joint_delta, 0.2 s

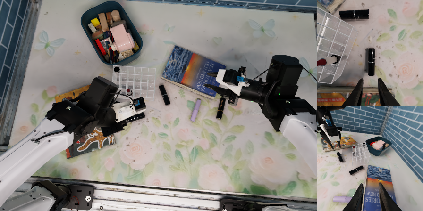R joints 6 96 56 -4 -58 -53, 378 -125 160, 30 88 -36, 95 -23 22, 27. L joints -27 87 52 -37 13 37, 262 128 69, 17 -33 -93, -91 -41 -2, 27. Camera 152 5 750, 23 2 -97, 9 -100 0

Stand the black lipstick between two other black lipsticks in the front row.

R475454478500471464499 L491528521477484507499
